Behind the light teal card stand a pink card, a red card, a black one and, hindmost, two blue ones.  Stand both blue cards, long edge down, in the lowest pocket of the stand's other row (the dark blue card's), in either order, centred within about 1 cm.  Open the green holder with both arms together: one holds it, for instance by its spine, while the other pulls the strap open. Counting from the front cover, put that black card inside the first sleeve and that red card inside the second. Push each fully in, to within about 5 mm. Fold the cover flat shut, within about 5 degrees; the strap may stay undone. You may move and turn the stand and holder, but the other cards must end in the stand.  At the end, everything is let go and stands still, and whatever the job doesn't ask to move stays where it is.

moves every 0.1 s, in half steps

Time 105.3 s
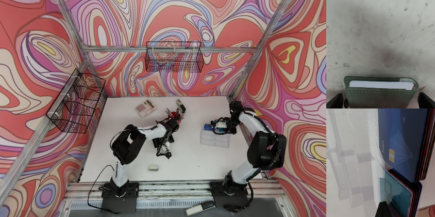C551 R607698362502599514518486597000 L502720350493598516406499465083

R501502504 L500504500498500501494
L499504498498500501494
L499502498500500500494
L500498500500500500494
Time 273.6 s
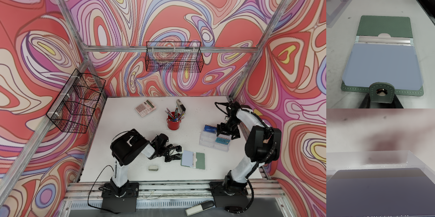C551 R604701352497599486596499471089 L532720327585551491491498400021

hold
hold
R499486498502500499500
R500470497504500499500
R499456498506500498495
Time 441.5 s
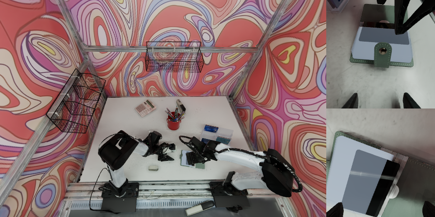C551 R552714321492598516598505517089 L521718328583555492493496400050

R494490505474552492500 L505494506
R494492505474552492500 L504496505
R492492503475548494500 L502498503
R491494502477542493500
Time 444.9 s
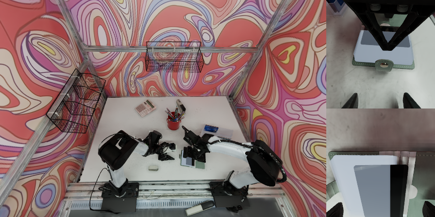C551 R548716322486599501597514480089 L521717329584554492492497400050

R485508507506494524500
R481508508505494516500
R479504509504496512500
R481502508503496510500
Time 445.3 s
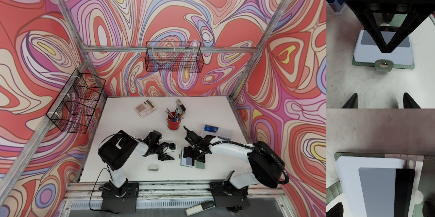C551 R546717323481598502596519481089 L521717329584554492492497400050

R484506505500496503500
R486506505499498498500
R486506505499498493500
R486500505500498490500
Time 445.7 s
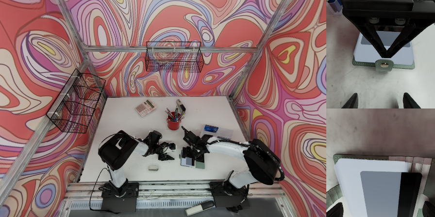C551 R545718323484599501597516482089 L521717329584554492492497400050

R492502503500498487500
R498504504499500486500
R501506502498502484500
R503506500498502484500
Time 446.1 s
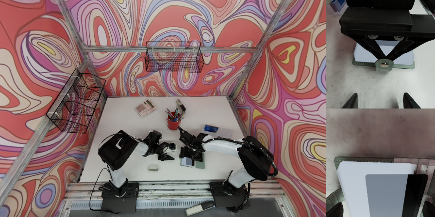C551 R544719323492600500598508483089 L521717329584554492492497400050

R503504500499502488500
R503502500498502494500
hold
hold
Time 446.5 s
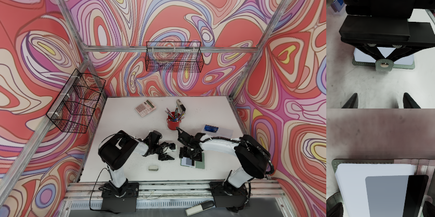C551 R544719323495600499598505482089 L521717329584554492492497400050

hold
hold
R500498503500500500493
R500500503500500500493
R500500500500500500495
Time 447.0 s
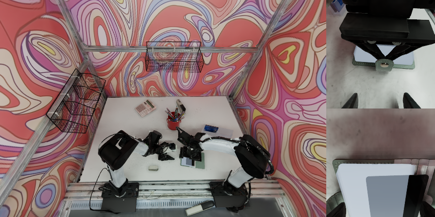C551 R544719324495600499598505482083 L521717329584554492492497400050

hold
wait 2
R498500501500500500493
R496500501500500500493
R491500502500500500490
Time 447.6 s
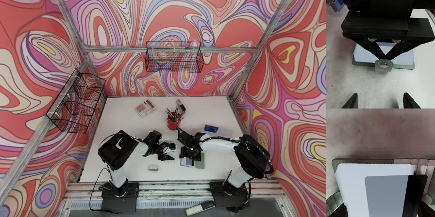C551 R544719324495600499598504482077 L521717329584554492492497400050

R491500502500500500492
R488500501500500500488
R487500500500500500491
R487500500500500500488
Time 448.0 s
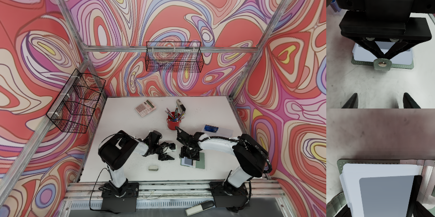C551 R543719324496600499598504482067 L521717329584554492492497400050

R487500500501498502490
R489500499501498502485
R490500497501498502489
R490500497501498502490
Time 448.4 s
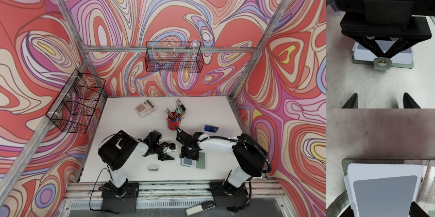C551 R542719324496600499598504482059 L521717329584554492492497400050

R493502498500498500492
R493502498500498500493
R493502498500498500494
R493502498500500503504
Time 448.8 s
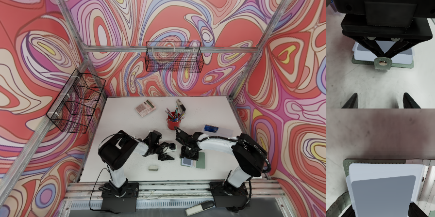C551 R542719324497600499598503482057 L521717329584554492492497400050

R496502498
R496502498500500503490
R496502498
hold
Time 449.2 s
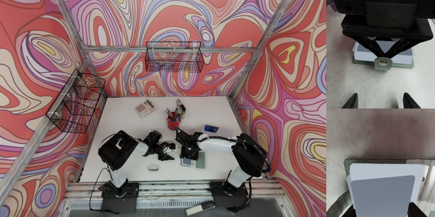C551 R542719324496600499598503482056 L521717329584554492492497400050

hold
hold
hold
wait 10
R500498500501500512507
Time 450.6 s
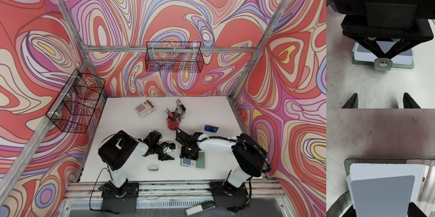C551 R542719324496600500598504482056 L521717329584554492492497400050

R500494500504500522500
R500492500506500531500
R498490497505498536500
R499488496504498538500
